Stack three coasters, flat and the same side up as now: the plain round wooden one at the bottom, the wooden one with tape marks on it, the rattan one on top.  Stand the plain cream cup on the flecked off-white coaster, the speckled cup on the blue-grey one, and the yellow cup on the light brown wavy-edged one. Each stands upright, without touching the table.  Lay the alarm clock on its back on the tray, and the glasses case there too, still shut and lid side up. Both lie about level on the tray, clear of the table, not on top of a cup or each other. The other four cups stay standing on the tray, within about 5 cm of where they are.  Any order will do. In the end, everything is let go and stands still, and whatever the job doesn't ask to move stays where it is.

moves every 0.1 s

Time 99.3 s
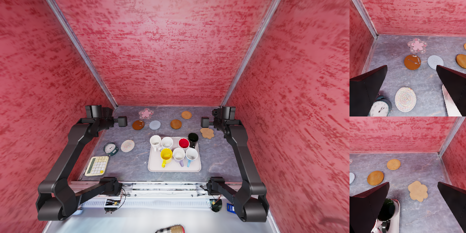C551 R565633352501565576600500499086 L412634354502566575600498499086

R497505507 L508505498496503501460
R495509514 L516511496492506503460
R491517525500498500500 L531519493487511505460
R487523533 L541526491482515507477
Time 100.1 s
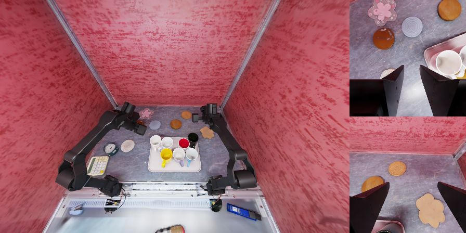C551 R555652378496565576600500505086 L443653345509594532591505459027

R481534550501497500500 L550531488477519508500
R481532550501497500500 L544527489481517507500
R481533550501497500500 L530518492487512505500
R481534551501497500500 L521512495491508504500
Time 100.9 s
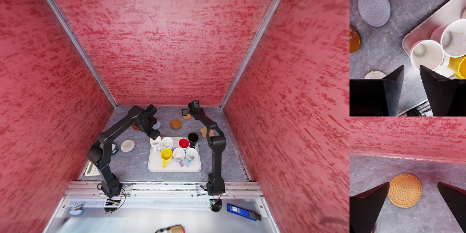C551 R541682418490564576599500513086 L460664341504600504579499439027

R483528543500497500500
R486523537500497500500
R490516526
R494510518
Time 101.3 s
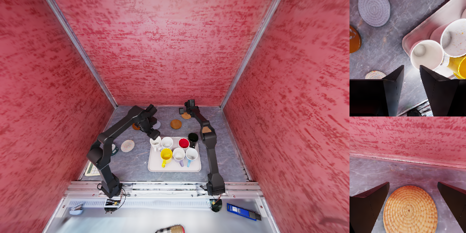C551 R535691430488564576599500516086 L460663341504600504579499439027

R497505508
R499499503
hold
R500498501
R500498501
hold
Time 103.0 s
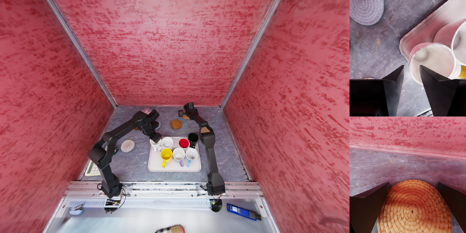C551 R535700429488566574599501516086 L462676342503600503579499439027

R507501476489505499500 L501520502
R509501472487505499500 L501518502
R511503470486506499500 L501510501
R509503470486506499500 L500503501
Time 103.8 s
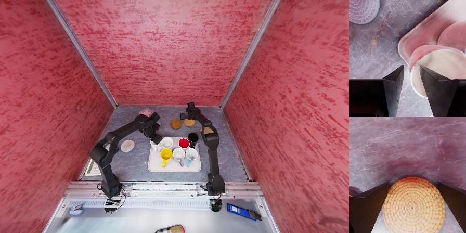C551 R541700405499588547600501501086 L462682342503600503579499439027

R502502469490506500500
R498502470492506500500
R497502469493506500500
R496501470493505501500
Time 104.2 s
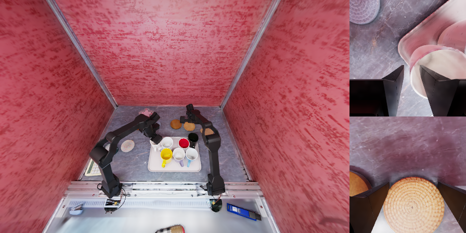C551 R540701393502593536600501492086 L462682342503600503579499439027

R498501475494505501500
R498501480495504500500
R499499490
R500497499
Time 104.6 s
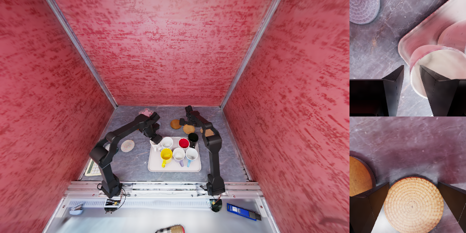C551 R539700387503595531599500488086 L462682342503600503579499439027

R501490503
R500485501
R500491499
R500497500
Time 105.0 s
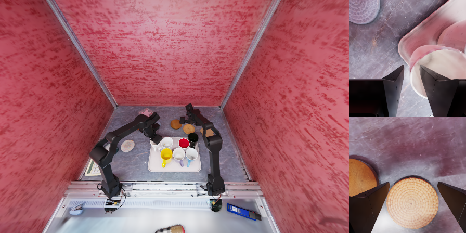C551 R539697387504595531599500488086 L462682342503600503579499439027

hold
hold
hold
L500500500500500500473
L499500500500500500473
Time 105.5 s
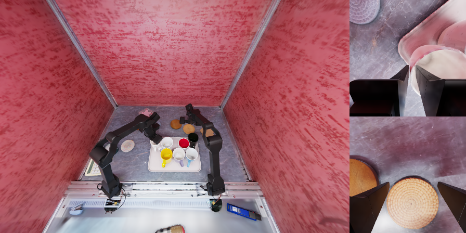C551 R539697387504595531599500488086 L462682342503600503579499439007

L500500500500500500489
hold
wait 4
L500494500
L499488499
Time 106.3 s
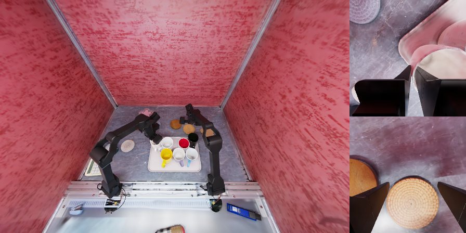C551 R539697387504595531599500488086 L462681342503600503579500439003

L500480500
L500475500
L500480500
L500486500
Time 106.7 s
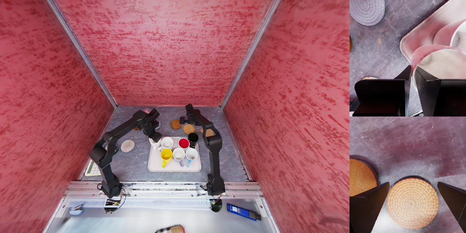C551 R539697387504595531599500488086 L462673342503600503579500439003

L500493501
L500497501
hold
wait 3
L490499500501497499497
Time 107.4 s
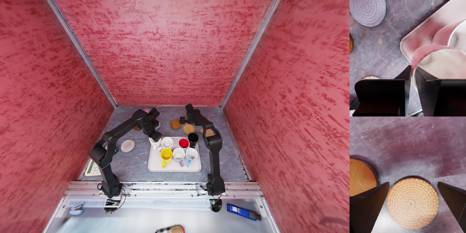C551 R539697387504595531599500488086 L461672342503600503579500439003

L479500498500494500497
L462502497500488500497
L450503496500484500497
L440503496500481500497
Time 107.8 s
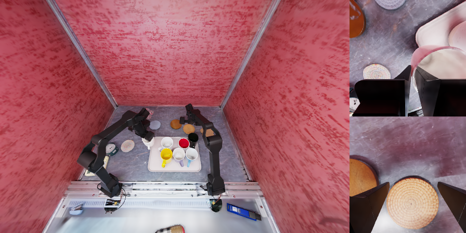C551 R539697387504595531599500488086 L445672341503600504589500454003

L437502496500480500497
L435502495500479499497
L435502495500479499497
L435503495500476500497
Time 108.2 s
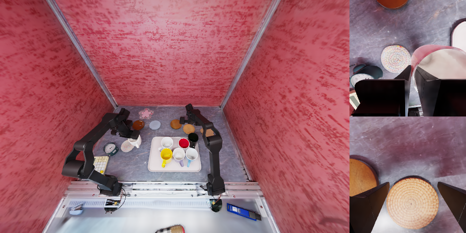C551 R539697387504595531599500488086 L419673339502600505598499483003

L437504495500474500497
L453510497500484500497
L467515498500495500497
L485517499
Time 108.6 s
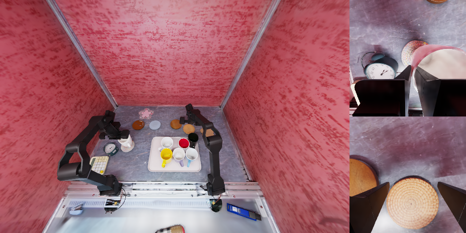C551 R539697387504595531599500488086 L402676338501600506600499501003

L496515499
L501512500
L501512500
L500507500
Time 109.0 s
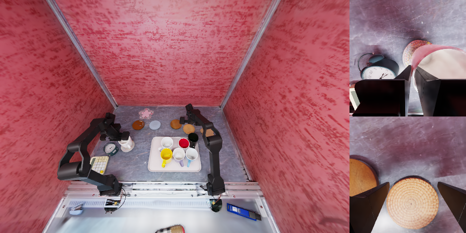C551 R539697387504595531599500488086 L401681338501600506600499501003

L501503500
hold
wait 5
L500500499500500500540
L500500500500500500540
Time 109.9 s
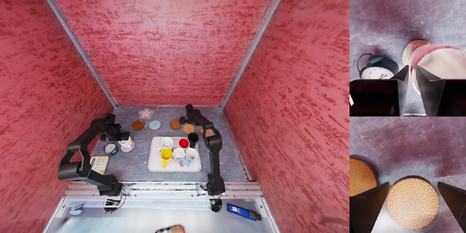C551 R539697387504595531599500488086 L402681338501600506600499501022

L500500500499500500540
L499499501500500500540
L499500500500500500535
L500500500500500500523
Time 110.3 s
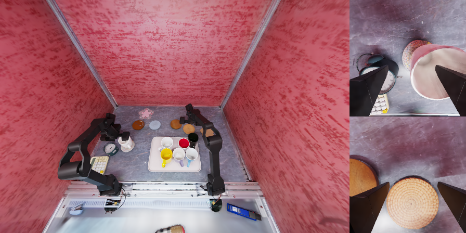C551 R539697387504595531599500488086 L402681338501600506600499501085

hold
hold
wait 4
L500490498
L500481497
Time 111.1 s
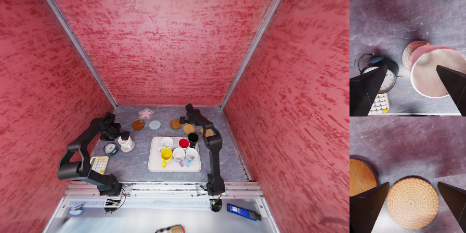C551 R539697387504595531599500488086 L402679338501600506600499501087

L499468500
L500462501
L503481525504489501500
L506504546508478501500
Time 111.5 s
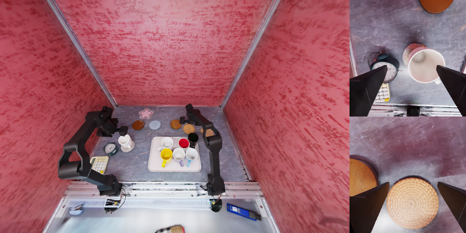C551 R539697387504595531599500488086 L403669344500600509600499510086

L507518560510469501500
L507518564512467501500
L507519564511468501500
L507520564511469501500
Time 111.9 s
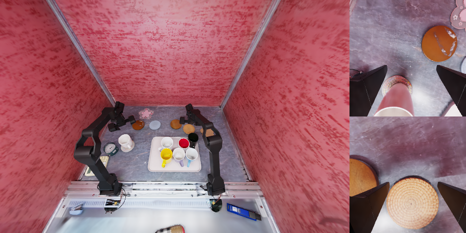C551 R539697387504595531599500488086 L406678369490597521586498552086

L507520563512467501500
L507521563513464501500
L506522551508472503500
L504522541502483505500
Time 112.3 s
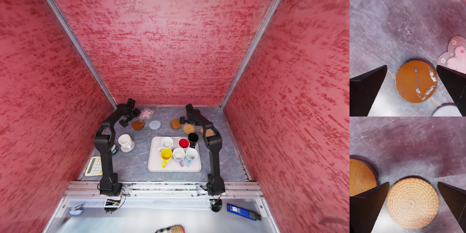C551 R539697387504595531599500488086 L409688391474593526558493581086

L502520523498493506500
L500519510496497507500
L500512502496500504500
L500503501
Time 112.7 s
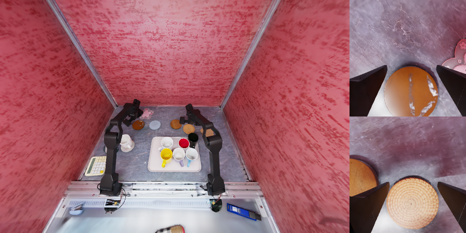C551 R539697387504595531599500488086 L409694395467592521555501584086

hold
hold
hold
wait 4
L502508499
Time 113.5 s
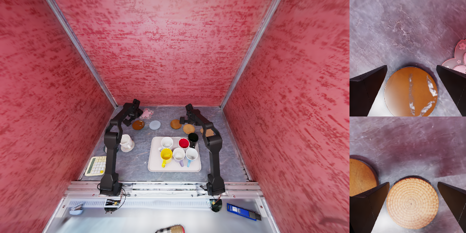C551 R539697387504595531599500488086 L409694395467592521555501584086

L503516497501500501500
L504518498
L502515499
L509508494500504499500
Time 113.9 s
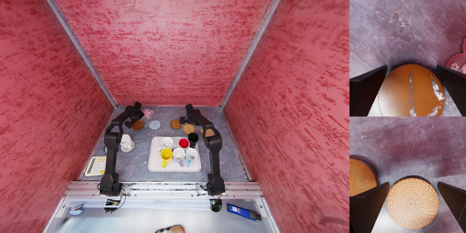C551 R539697387504595531599500488086 L410700394467592522556501583086

L516504488499509498500
L523501483498514497500
L527502481497516497500
L524502483497514498500
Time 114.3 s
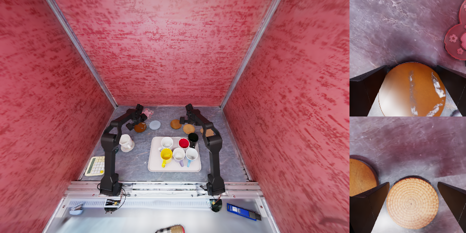C551 R539697387504595531599500488086 L419701388475594525570500571086

L519501486498511498500
L509498494499506499500
L501497500
L498490501
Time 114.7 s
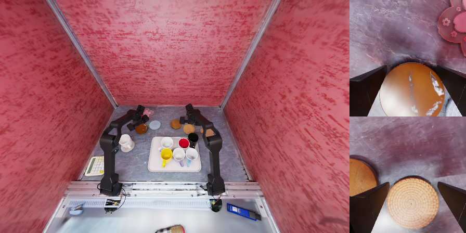C551 R539697387504595531599500488086 L422700385478594525575500566086

L499483500
L499487500
L500495500
hold
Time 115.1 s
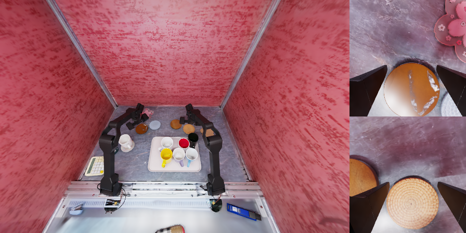C551 R539697387504595531599500488086 L422696386478594525575500566086

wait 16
R495492499 L497496501
R490483499 L494494501500499499500
R471483498506492498500 L493492502503496494500
R455486496510484496500 L494493502505493489500
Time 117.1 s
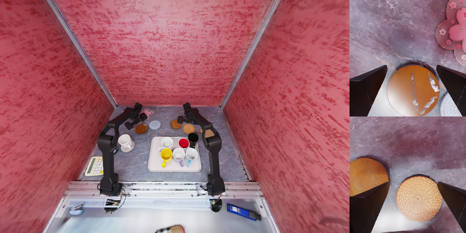C551 R532692387503593536600499494086 L420694386481595526573496568086

R439492495514478495500 L495494503507490484500
R434494495515476494500 L495495503509488481500
R431497496516476494500 L495495503511487477500
R430496495515477494500 L494494503511485475500
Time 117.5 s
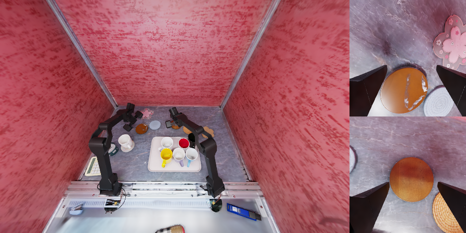C551 R505689385494584554596489527086 L418692387502593536554468578086

R431496495515478494500 L493492503511485475500
R431496495515478494500 L492491504511485475500
R430495495515477494500 L493491504510487477500
R431495495515477494500 L493492503509488480500
